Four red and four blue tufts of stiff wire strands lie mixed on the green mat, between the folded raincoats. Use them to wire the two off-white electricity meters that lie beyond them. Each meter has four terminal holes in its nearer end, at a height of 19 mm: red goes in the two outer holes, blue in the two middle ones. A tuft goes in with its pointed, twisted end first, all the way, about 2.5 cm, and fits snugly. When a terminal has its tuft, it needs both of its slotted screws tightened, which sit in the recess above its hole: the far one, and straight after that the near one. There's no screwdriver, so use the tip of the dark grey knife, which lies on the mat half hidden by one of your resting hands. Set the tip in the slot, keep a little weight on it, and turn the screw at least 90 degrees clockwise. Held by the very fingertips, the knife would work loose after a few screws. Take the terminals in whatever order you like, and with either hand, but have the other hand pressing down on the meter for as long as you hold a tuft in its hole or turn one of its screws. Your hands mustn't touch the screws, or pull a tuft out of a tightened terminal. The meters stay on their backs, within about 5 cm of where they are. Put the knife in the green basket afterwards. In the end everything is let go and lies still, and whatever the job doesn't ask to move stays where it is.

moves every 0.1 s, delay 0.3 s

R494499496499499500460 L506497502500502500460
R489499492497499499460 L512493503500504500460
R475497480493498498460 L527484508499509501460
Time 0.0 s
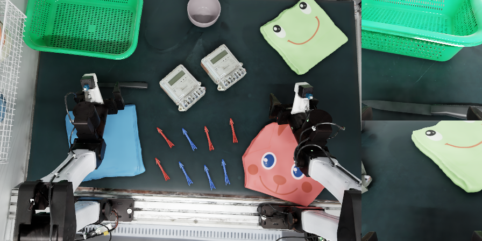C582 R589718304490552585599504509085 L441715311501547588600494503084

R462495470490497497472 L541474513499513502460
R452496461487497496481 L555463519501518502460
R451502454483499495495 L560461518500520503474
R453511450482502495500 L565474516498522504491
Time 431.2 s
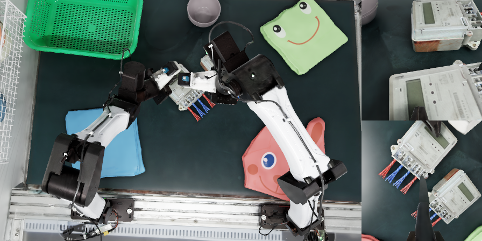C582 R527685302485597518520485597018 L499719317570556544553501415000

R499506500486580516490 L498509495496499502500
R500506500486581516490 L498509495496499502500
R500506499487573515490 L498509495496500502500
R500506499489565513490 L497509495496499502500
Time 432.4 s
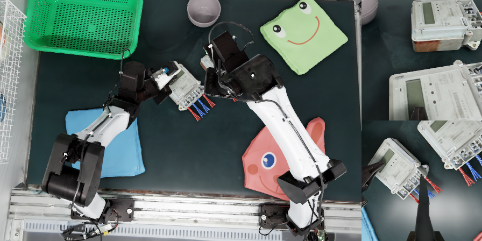C582 R528685301485597517598517490018 L499719317570556544553501415000

R499505500 L498509495496499502500
R499505500 L498509495496499502500
R499505500 L497509495496499502500
R499505500 L497509495496499502500
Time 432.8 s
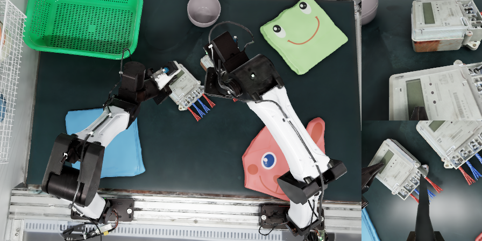C582 R528685301485597517598517489018 L499719317570556544553501415000

R499505500 L497509495496499502500
R499505499497514503490 L497509495496499502500
R499505499494529506490 L497509495496499502500
R499506498491548510490 L497509495496499502500
R499505498489561512490 L497509495496499502500
R499506498487570514490 L497509495496499502500
R498505497487574514490 L497509495496499502500
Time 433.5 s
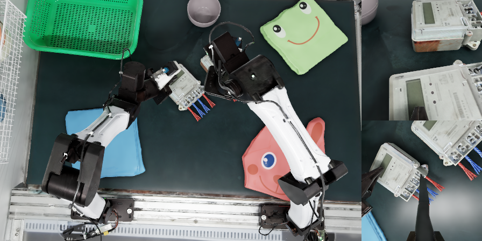C582 R528685301485597517589521460018 L499719317570556544553501415000

R498505497487569513490 L497509495496499502500
R497505497488563512490 L497509495496500502500
R498505498492543508490 L497509495496499502500
R498505498495526505490 L498509495496500502500
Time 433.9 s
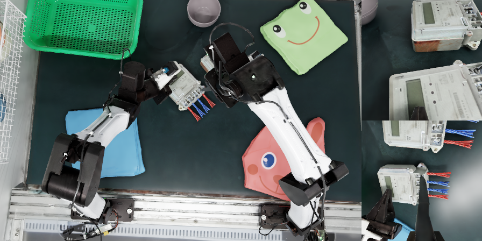C582 R528685300484597517548523415018 L499719317570556544553501415000

R498505499497512502490 L498509495496500502500
R498505499498505500490 L498509495496500502500
R498505499 L498509495496500502500
R498505499 L498509495496500502500
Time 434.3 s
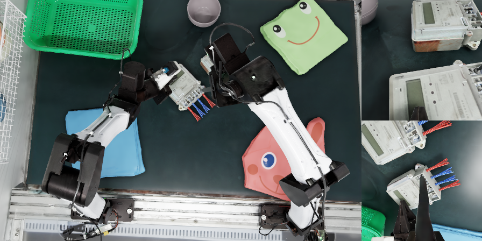C582 R528686300483597518512520403018 L499719317570556544553501415000

R499505499 L498509495496499502500
R499505500 L498509495496499502500
R499504500 L498509495496500502500
R499504500 L497509495496499502500
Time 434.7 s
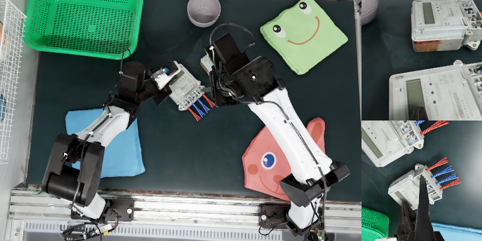C582 R528686300483597518510520403018 L499719317570556544553501415000

R499504500 L497509495496499502500
R499504500 L498509495496500502500
R499504500 L497509495496500502500
R499504500 L498509495496500502500
R499504500 L498509495496500502500
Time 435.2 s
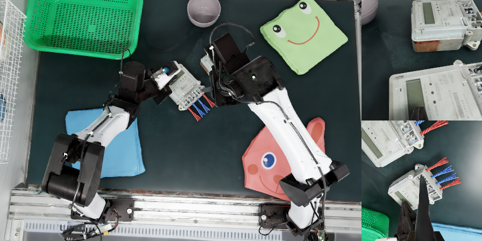C582 R528686300483597518510519402018 L499719317570556544553501415000

R502487495502499502490 L498509495496500502500
R505470491506499504490 L498509495496499502500
R505471491506499504490 L498509495496500502500
R505471491505499503490 L498509495496500502500
R504471492505499503490 L497509495496499502500
R504471492505499503490 L498509495496500502500
R504471492506492502490 L498509495496500502500
R504471492507486500490 L498509495496500502500
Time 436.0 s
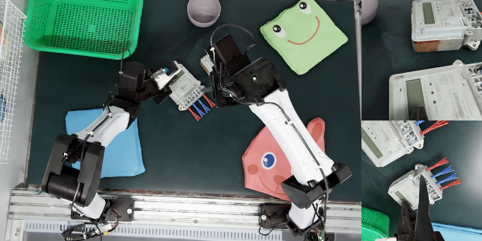C582 R528686300483597518510520403018 L499719317570556544553501415000

R503473493511467496490 L498509494496500502500
R500475495514451493490 L498509495496499502500
R497475499518434490490 L498509495496499502500
R495474500520424488490 L498509495496499502500
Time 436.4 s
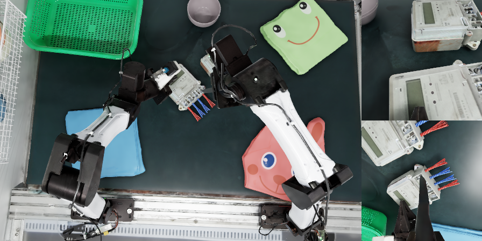C582 R529685298484597517520520404018 L499719317570556544553501415000

R494474500521418487490 L497509495496499502500
R492474501522414487490 L497509495496499502500
R489474503523412487490 L497509495496499502500
R487474504524411487490 L497509495496499502500
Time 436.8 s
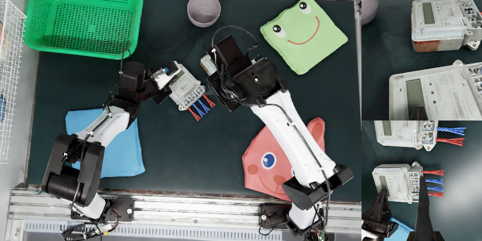C582 R530685298485598515581520445018 L499719317570556544553501415000

R485476504524410487490 L497509495496499502500
R485478503523410487490 L497509495496499502500
R484478504523410487490 L497509495496499502500
R483480504523410487490 L497509495496499502500
